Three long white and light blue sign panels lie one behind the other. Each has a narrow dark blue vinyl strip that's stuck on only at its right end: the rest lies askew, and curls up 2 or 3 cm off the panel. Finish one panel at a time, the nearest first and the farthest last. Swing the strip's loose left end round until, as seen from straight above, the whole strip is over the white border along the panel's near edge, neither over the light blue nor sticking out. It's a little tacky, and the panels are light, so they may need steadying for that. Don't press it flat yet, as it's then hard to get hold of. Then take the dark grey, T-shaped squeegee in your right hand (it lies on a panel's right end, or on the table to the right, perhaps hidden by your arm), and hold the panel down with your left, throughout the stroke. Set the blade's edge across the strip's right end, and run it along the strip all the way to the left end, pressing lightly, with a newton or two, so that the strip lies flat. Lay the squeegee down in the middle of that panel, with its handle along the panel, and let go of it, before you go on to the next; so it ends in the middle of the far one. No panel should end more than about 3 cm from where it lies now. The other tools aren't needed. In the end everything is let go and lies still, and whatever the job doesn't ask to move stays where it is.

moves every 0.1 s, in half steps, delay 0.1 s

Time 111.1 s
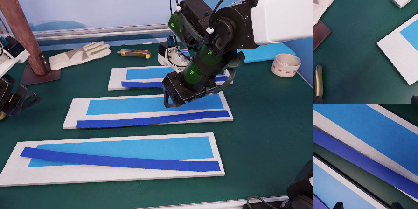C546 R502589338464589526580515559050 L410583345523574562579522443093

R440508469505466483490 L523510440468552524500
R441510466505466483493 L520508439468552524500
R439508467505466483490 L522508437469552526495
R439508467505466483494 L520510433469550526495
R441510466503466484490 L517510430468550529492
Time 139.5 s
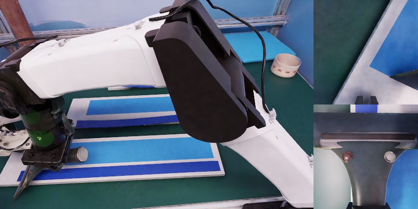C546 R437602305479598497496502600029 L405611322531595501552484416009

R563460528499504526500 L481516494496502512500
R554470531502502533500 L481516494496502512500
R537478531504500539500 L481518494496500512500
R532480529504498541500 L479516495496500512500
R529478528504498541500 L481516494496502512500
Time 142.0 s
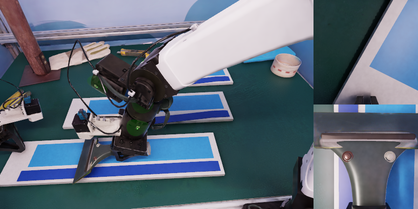C546 R470605312458591494498506600029 L405611322531595501552484416009

R486488503503500509500 L480518492494500513500
R490492502 L479518495496502512500
R496498500 L478516493496500512500
L481516494496502512500
R503504497 L481516494494502513500
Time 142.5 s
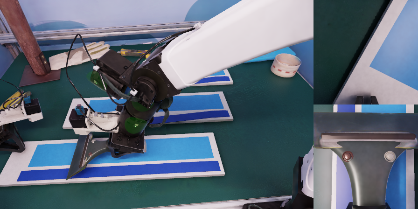C546 R468603313453588496498503600029 L405611322531595501552484416009

R503502497 L481516494496502512500
L479516495496500512500
L479516495496500512500
L479516495496502512500
R500514500499500503500 L481518494496502512500
R498528501500500506500 L479516495496502512500
R496542501501500508500 L479516495496500512500
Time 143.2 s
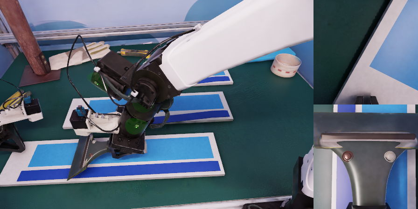C546 R468604312453588496498504600029 L405611322531595501552484416009

R491546503502500510500 L481516494496500512500
R486530507502502510500 L492508496498500505500
R484522508501502508500 L506498500499500496500
R488516507500502504515 L506500498
R493518505498502501515
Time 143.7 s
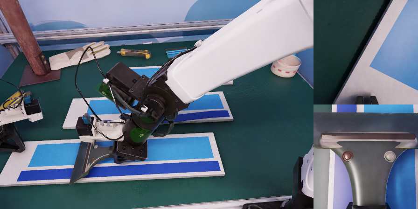C546 R468607312448585497497502600030 L405611322531595501552484416009

R499520503497502497510
R507526502495502493500
R509526501495502493500
R509520501498502494500
R506494500 L504488499
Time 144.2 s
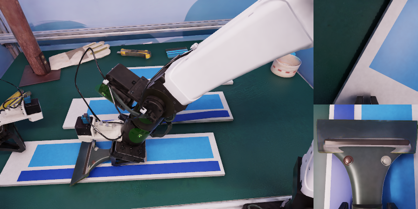C546 R467609312447585496498503600042 L405611322532595501552483416009

R504472499 L504478499
R504446500500502496511 L504464499499500498500
R501416502501504497511 L500450504
R502394518504508499511 L495432515507502502500
R514394531507512495505 L492420518510504505500
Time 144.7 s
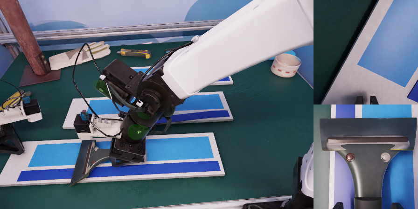C546 R467604312449586495499505600054 L406609320533594497552479417009

R534424552506516487500 L497418516511506507500
R552452566506520481500 L502422512509506507500
R561474573505522479494 L513430512507510508500
R561484573507522478494 L521436516505512509500
R558490572507520478489 L528444519507512508500
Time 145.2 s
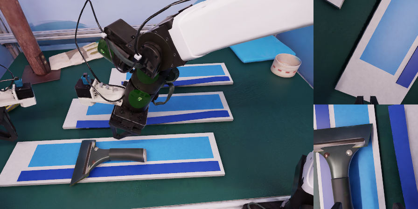C546 R471593324453588503511503599054 L407598322532595499550482415009

R555496576507518478492 L534450524508512510500
R556502577507518478488 L539460526510512511500
R556506577507518478492 L543464529512512510500
R555504576509516478489 L541470532513512512509
R554500576509516478492 L541472536515512512509
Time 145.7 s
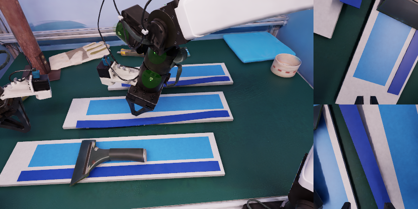C546 R481593339462592510527500596036 L418593324530595495540483410011

R554498576509516478488 L542474540517512511513
R556500577509516478492 L542480544517512511508
R549516569507516478492 L543484546517514511512
R542534561505514479495 L544484550519514510508
R524556542504510482500 L546482551521514510512
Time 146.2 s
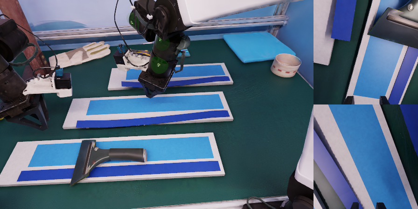C546 R489595354473595517539494592020 L428592327526596494530485406030

R511568530505506485500 L547482553521514510508
R501562521507504491500 L549482552521514510512
R503556514508502493500 L551482552520514508508
R505542507506502493500 L543494553520512508509
R503528508507502495500 L534502552519510506505
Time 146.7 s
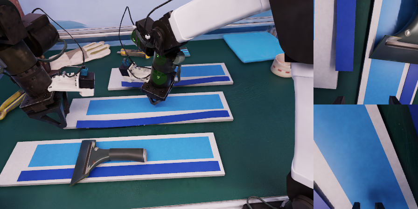C546 R491609358479596518542492590018 L440593331522597494518490402049

R503516508505502496500 L522504547518508504500
R506512504504500494500 L517502545518506504500
R506512500502500493500 L516500543520506503500
R508514497502500493500 L515500541518506502500
R509514497502500493500 L512498538518504502500
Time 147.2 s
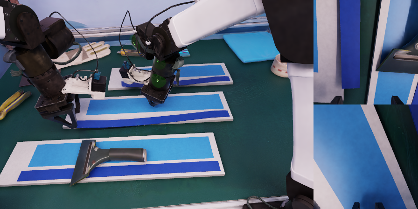C546 R490610359478595520542491590018 L444597333520598495514492401052

R511514496502500493500 L509500535516504503500
R509512497500500494500 L508502533516504503500
R509512497499500492500 L505506530514504503500
R509512497501500491500 L504506528511504502500
R509510497501500491500 L503502525511504502500
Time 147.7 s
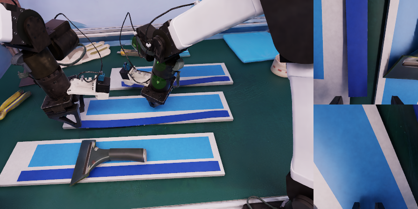C546 R490611359478596520542491590018 L445599335520598496513494401052

R510508498502500493500 L503496525511504502500
R510506498502500493500 L502494523513502501500
R510506498502500493500 L501492521511502502500
R508506497500500494500 L501492521511502502500
R508506497 L501490521511504502500
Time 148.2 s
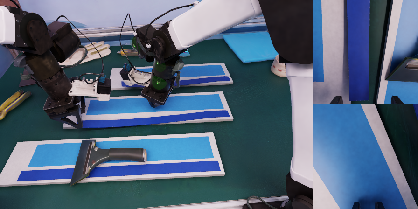C546 R490611359479596521543490590018 L445600336520598497513494401052

R505506496 L502490518511502502500
R505504496 L504490516509502501500
R503502497 L502490512506502500500
R503502497 L502490510
L503490508
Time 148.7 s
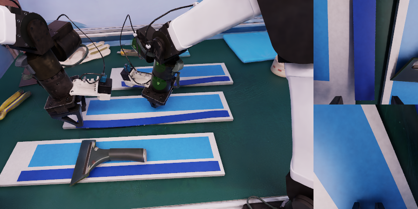C546 R491612360480596521543490590018 L445600337518598500513497401052

L502492506
L501496502
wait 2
R504506494497500497500 L500508500
R507510489494500496500 L500520500
R510512486493500494500 L499540498
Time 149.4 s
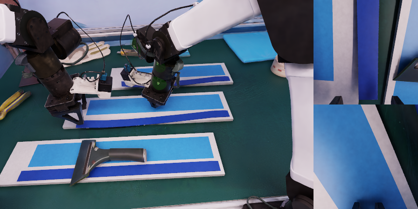C546 R491612360480596521543490590018 L445599339519598501512499401052

R513516483492500495500 L498560494
R515516482491500493500 L497566491
R518516479490500491500 L498564494
R518516479490500491500 L498548494
R518516479490500491500 L500534494
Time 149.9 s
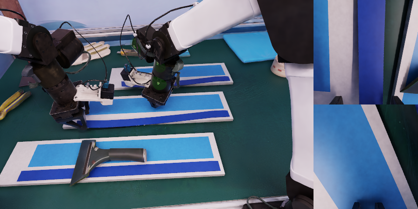C546 R491612360480596521543490590018 L445606339519598503512501401052

R518516479490500491500 L498524490
R518516479490500491500 L496522489
R516516479490500491500 L494524485494500502494
R516516479491500493500 L494524485494500502494
R515516482491500493500 L495520487494500502487
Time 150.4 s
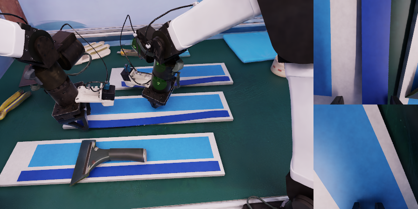C546 R491612359481596520543490590018 L445607339520598504512502401048

R513516483492500495500 L499512492496500501487
R513516483492500495500 L501504497498500501487
R513516483492500495500 L499502498498500501489
R513516483492500495500 L501502497498500501493
R513516483492500495500
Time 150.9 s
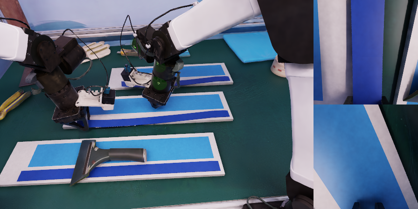C546 R491612359481596520543490590018 L445609338519598502512500401026

R513516483492500495500
R513516483492500495500
R513516483492500495500
R513516483492500495500 L499492515500502500500
R513516483492500495500 L498484529501504497500
R513516483492500495500 L497484531
R513516483492500495500 L501484538505508496500
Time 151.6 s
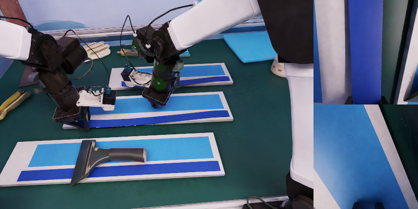C546 R491612359481596520543490590018 L445610339518598500511498401026

R513516483492500495500 L500486540504508494500
R511516483492500495500 L500488536504508494500
R513516483492500495500 L502488533504508494500
R513516483493500494500 L502490529502506495500
R513516483492500495500 L501490532502506495500
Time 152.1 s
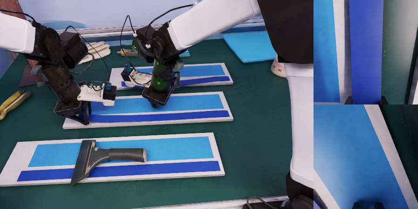C546 R491612359481596520543490590018 L445609343518598500506499400026

R513516483493500494500 L501490527502504495500
R513516483492500495500 L502494516502504495500
R513516483492500495500 L503498508
R513516483492500495500 L503502503503502497500
R513516483493500494500 L503502503
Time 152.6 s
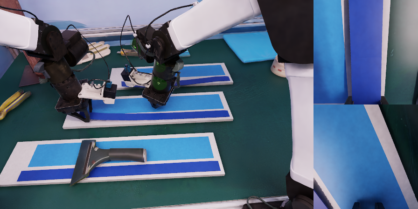C546 R491612359481596520543490590018 L445609346518598499503498400026

R513516483493500494500 L501502504
R513516483492500495500 L500500504
R513516483492500495500 L500500504
R513516483493500494500 L500500504
R513516483493500494500 L500500504
R513516483492500495500 L500498504
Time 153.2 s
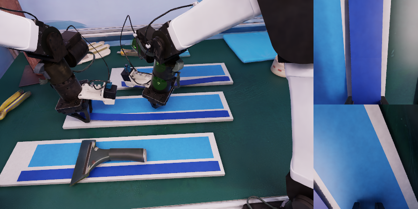C546 R491612359481596520543490590018 L445610345518598499503499400026

R513516483492500495500 L501498504
R513516483492500495500 L503496503
R513516483492500495500 L503496503
R513516483492500495500 L503496501
R513516483493500494500 L503496501
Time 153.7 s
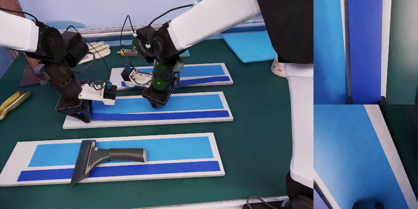C546 R491612359481596520543490590018 L445610346518598500502499400026

R513516483492500495500 L503496501
R502506495497500499500 L503496501499500498524
R494498507503500501500 L503496501499500498524
R492482507503500503500 L491486499500500500516
R493466509 L478476499
R492440507504498505500 L463460499
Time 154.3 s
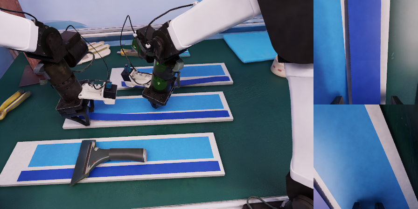C546 R492612359482597519543490590018 L445610346520598499502499400051

R489412510505498509500 L452442498
R480384520512496515500 L448434504501496502500
R470360528516496520500 L450432508498492501500
R458356513519490529500 L459448515493482498495
R449362495519486535500 L467464521490474495495
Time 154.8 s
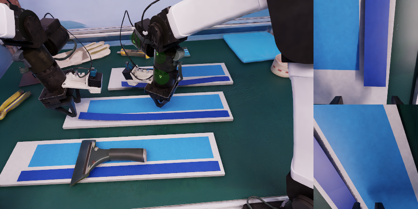C546 R495603355487598512541494591018 L435600349521598502508500400050

R442388470518482542500 L479480529487464494491
R430408455515478546500 L485496533482456492494
R422430445513476548507 L490510536478450491491
R416438450515474552507 L490514538478448491494
R411440454517476558510 L490520538479448490487
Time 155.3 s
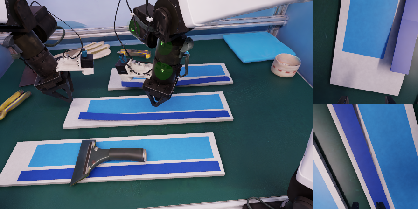C546 R492596343477597509533499594022 L432597357526596503527496404038

R407436455520476561507 L492528537482450492489
R403432457521476563510 L493544528483458494487
R399428458521476563507 L495554527488466496487
R398426459519478563510 L498554522492478496488
R399426456517478564506 L497550516496484500492
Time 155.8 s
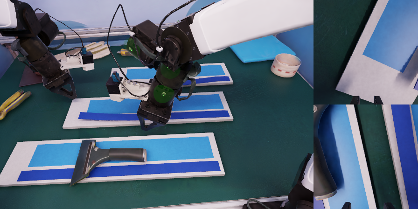C546 R485598327461592503519505598038 L430604364531595502548486413015

R400426454516478567510 L496540508496490500500
R403422457515480565507 L496536500494492502500
R413418477515486558500 L497528497494494502500
R417422488514488557505 L496526495494494502500
R421430495514488555505 L495524493492494503500
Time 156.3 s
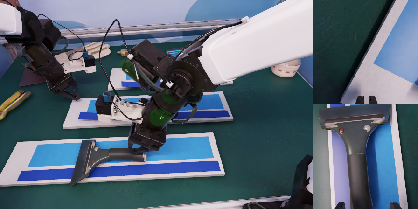C546 R478599315446584498507507600050 L431608366532595504551486415008

R426438491513488553500 L495524493492494503500
R429436492512488551500 L495522491492494503500
R432428501513490548500 L495522491492496503500
R437430508512492545500 L495522491492496503500
R443436512511494541500 L495520491492496503500
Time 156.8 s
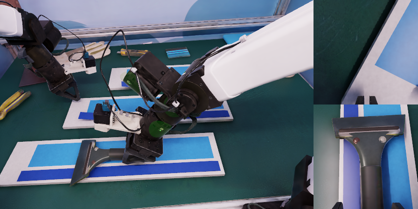C546 R474601311438578496501506600054 L431609366532595504551486415008

R447444511510494539500 L495520491492496503500
R449450512511494536500 L495514493494496502500
R450454514511494534500 L497508497
R452450513511494534500 L496502500
R452442513511494534500 L496502500
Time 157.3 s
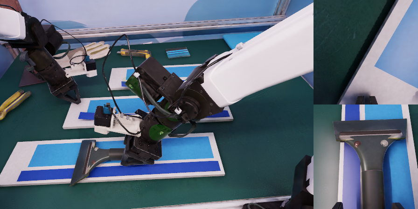C546 R474603311436577495500506600054 L430611365532595502552484416007

R452438515511494534500 L496502500
R452436515510494533500 L496502500
R455438517512496532500 L497502499
R456438514511496530500 L497502499
R459442515510496528500 L497502499
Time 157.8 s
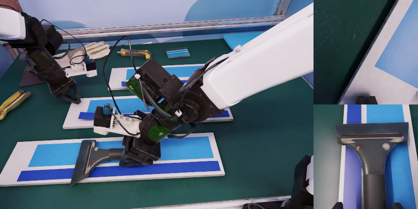C546 R472602310433574495499506600054 L430611365532595502553484416007

R465448515509498524500
R471454515509498520500
R477460513508500516500
R484472510506500511500
R490484508504500505500
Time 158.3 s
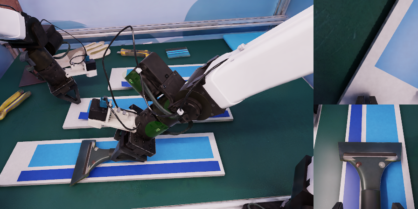C546 R469597311426568495497503600054 L430611365532595502553484417007

R495494504
hold
R503504501
R503504501
R503504501
R502504499
R504506499
R504506499
R504506500
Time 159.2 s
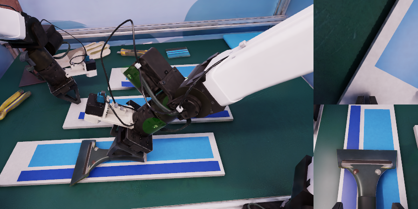C546 R467595312425566496496502600054 L430611365532595502553484417007

R502506499
R502504499
hold
R501516502 L494506496499500503500
R501530502500502500500 L491512493496500506500
R498552501 L488516490495500508500
R500576500499504498500 L484522487493500511500
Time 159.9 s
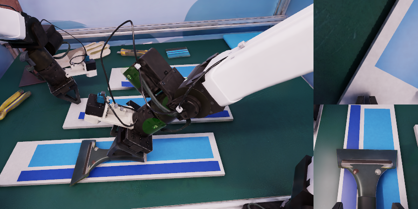C546 R467596312425566496496501600054 L430612365532595502553484417007

R504578499499504498494 L484522487493500511500
R503564501500504500494 L484520487493500509500
R499534503 L484520487493500509500
R497516503 L484520487493500509500
R501512502 L484520487493500509500
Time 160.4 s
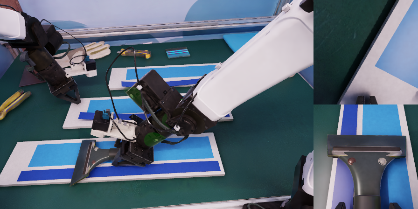C546 R467606312426567496497502600048 L430612365532595502553484417007

R504514499 L484520487493500509500
R508518497499502498494 L484520487493500509500
R509520497499502496494 L484520487493500509500
R509518497499502496487 L484520487493500511500
R506512498499502496487 L484520487493500509500
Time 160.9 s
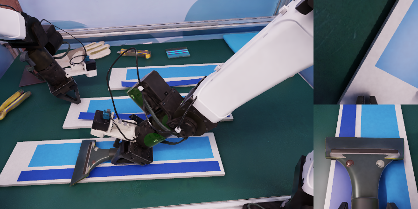C546 R467607313425566497498501600041 L430612365532595502553484417007

R502504499500502500487 L484520487493500509500
R499500498500500500487 L484520487493500509500
R499502498500500500487 L484520487493500511500
R499502498500500500494 L484520487493500509500
R499502498500500500494 L484520487493500509500
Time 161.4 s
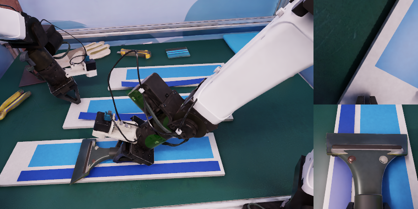C546 R468608313425566498499502600029 L430612365532595502553484417007

R499486498500500500494 L484520487493500509500
R501472497500500500504 L484520487493500509500
R501444497 L484520487493500509500
R501418497 L484520487493500509500
R501394502 L484520487493500509500
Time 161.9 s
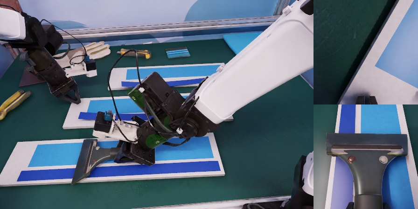C546 R469607312427568498499502600029 L430612365532595502553484417007

R495378508502498506500 L484520487493500511500
R517392517504498505500 L484520487493500509500
R542414523503498501500 L484520487493500509500
R567442526503498497500 L484520487493500509500
R576456527503496497500 L484520487493500509500
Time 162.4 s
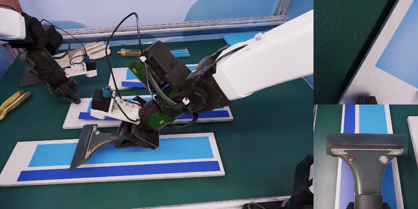C546 R475593315429571500502502600029 L430612365532595502553484417007

R573458524504492499500 L484520487493500509500
R573460520504490499500 L484520487493500509500
R574464516504490499500 L484520487493500509500
R573464514502488499500 L484520487493500509500
R573464514503488501500 L484520487493500509500
